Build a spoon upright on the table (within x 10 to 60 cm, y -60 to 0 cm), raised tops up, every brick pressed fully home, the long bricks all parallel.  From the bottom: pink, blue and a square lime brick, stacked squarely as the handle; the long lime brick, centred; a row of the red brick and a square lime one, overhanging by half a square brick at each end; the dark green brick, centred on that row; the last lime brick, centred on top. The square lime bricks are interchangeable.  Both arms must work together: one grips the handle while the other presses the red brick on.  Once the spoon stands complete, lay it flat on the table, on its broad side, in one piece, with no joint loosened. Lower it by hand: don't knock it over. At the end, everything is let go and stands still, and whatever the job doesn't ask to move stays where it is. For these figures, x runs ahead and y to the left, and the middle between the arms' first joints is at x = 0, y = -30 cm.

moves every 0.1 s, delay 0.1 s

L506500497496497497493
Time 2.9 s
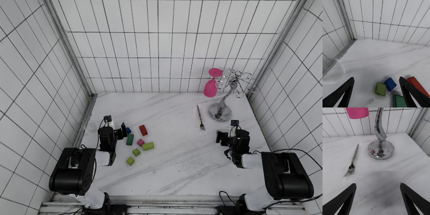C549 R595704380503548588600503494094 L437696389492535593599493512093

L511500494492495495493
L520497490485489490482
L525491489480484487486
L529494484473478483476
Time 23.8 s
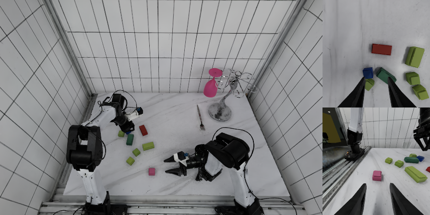C549 R507707332401510490490501599050 L459703390526594521553504415044

L482521507494494509500
L486515502495496507500
L490511499496496505500
L493510499497497505500
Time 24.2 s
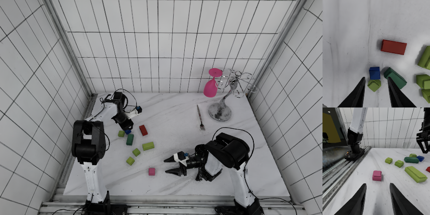C549 R507707332401510490490501599050 L455707393519596518556504417044

L493512499497497505500
L493512499497497505500
L495511499497498504500
L497507499498499502500
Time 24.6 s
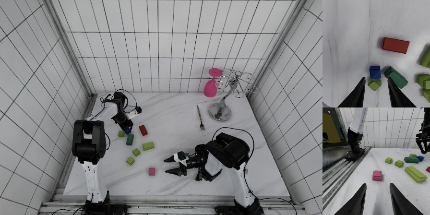C549 R507707332401510490490501599050 L454708393516597517557504418044

L499502500
L500498501
L501498501
L501498501
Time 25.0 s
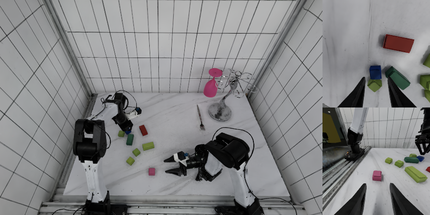C549 R507707332401510490490501599050 L453710393515598516558505418044

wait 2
L497501500500498500500
L493503499499496500500
L492504499499495500500
L491505498499496500500
L493505497498497500500
L495505497
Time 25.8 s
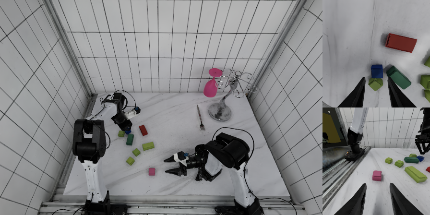C549 R507707332401510490490501599050 L452710394514598516560504420044

L497509496
L497514497496499500500
L497518496495499500500
L497521496495499500500
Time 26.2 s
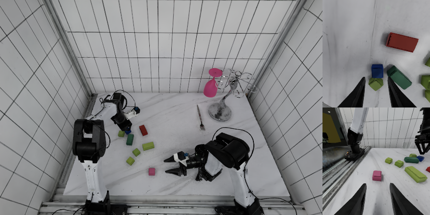C549 R507707332401510490490501599050 L451711393514598515561503421044

L497518498496499500500
L498515499496500500500
L498515499497500500500
L498514500497500500500
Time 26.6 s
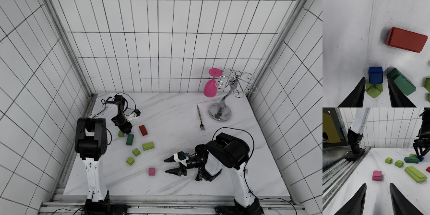C549 R507707332401510490490501599050 L451716393514598510561500421044

L498510500
L498508500
L498505500
L498504501
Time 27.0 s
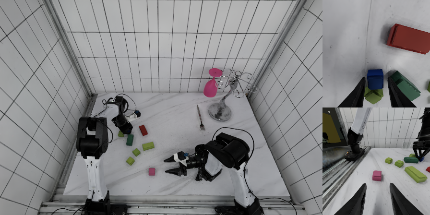C549 R507707332401510490490501599050 L451718392514599508561498421044

L498504500
L498504500
L498504500
L498504500
L499503500499500500460
L499502499499500500460
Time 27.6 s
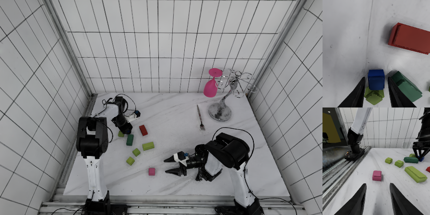C549 R507707332401510490490501599050 L451719393514599509561498421037

L500501499499500500470
L500501499500500500470
L500500500500500500470
L500497499
L500493499
L500486500
L500479500
L500468499
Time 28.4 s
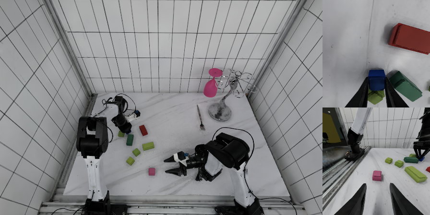C549 R507707332401510490490501599050 L451718393514599509561498421030

L500460497
L511454480500496500490
L522452462500492500490
L536456439500480500490
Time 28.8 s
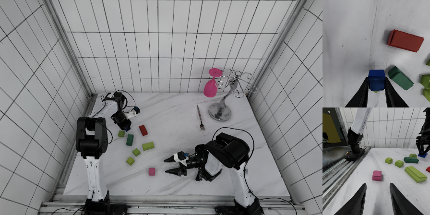C549 R507707332401510490490501599050 L451711392513599508563498422030

L546461428501470500490
L549471425502462500490
L545478431503456500490
L542485435504452500490
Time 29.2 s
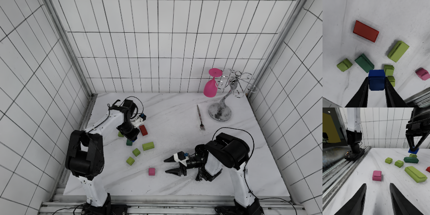C549 R507707332401510490490501599050 L466701367510599508578497438030

L541489436504449500490
L538494439504450500490
L534498444504452500490
L522503458504463500490
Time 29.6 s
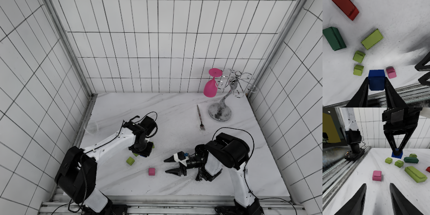C549 R507707332401510490490501599050 L482700345505599511596499470030

L513507469504473501490
L504510483505482500490
L501512492505488500490
L500512497505492499490
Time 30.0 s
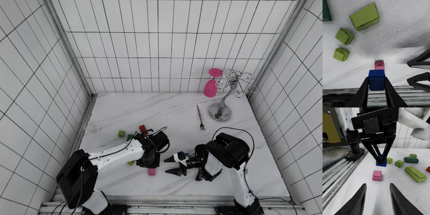C549 R507707332401510490490501599050 L488704333500599511600500492030

L501511499505495499490
L501510499505497500490
L501510498504498501490
L499507499504499501490
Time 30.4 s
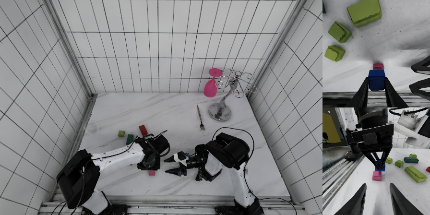C549 R507707332401510490490501599050 L489708333502599513600499497030

L497504500503499501490
L496501500503499501490
L496500500503499502490
L496500499503499502490
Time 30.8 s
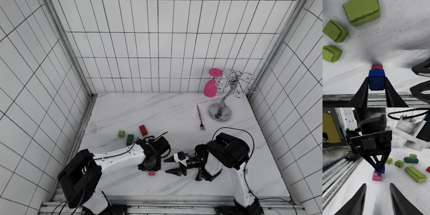C549 R507707332401510490490501599050 L489709333502599514600498497030

L495500499502499502490
L496499499
L497498500
L499497500
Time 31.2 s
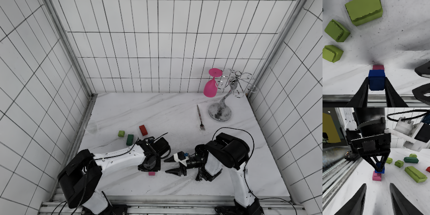C549 R507707332401510490490501599050 L489710333500599515600500498030

L499497500
L500497500
L500497500
hold
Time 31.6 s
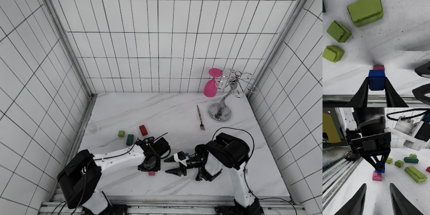C549 R507707332401510490490501599050 L488710333500599516600500498030

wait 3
L501501496
L503501494
L504504493
L503507495
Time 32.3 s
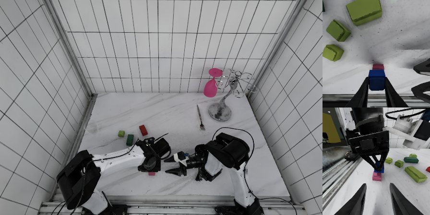C549 R507707332401510490490501599050 L489709332501599516600500498030

L501509497
L502509499
L504508500
L504507501
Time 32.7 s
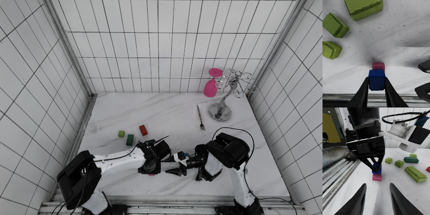C549 R507707332401510490490501599050 L489711330500599515600500498030

L504506502
L502505501
L502505501
L502505501
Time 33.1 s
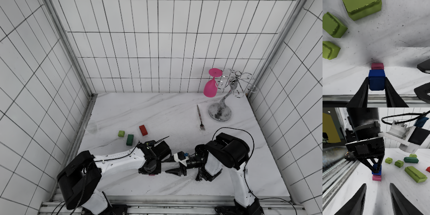C549 R507707332401510490490501599050 L489711330501599516600500498030

L502505501
L501505501
L500504500
L500503500
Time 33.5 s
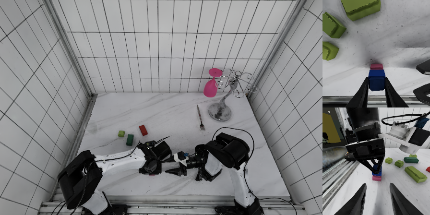C549 R507707332401510490490501599050 L490712330501599516600499498030

hold
hold
hold
hold
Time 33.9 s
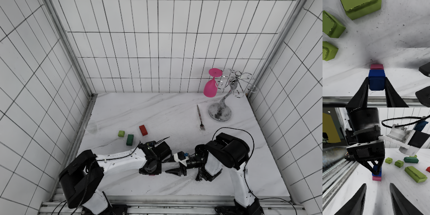C549 R507707332401510490490501599050 L490713330500599516600500498030

hold
L500501500
L499503500499500501490
L499503499
L499503499
L499505499
L499507499500500500490
L499510500
L498513499
L498513499
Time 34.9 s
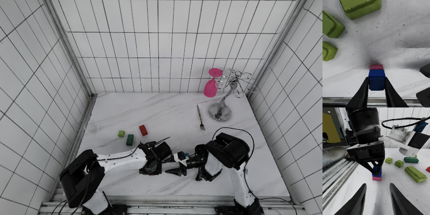C549 R507707332401510490490501599050 L490713330500599516600500498030

L498510498
L498508498
L498508498
L498508498
L498508498
L498508498
L498508498
L498508498
L498508498
L498508498
L498508498
L498508498
L498503498
L498497498
L497497499499496501490
L497496500500493500490
